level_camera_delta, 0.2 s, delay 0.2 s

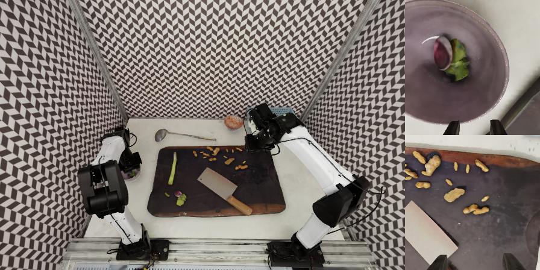R 216 626 446, -9 94 33, 99 5 15, 50. L -319 774 413, 0 100 0, 89 0 45, 27. Camera 865, 1 77 63, 100 -1 0

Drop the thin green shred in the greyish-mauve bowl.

R500500500500500500499 L555488464500483500499
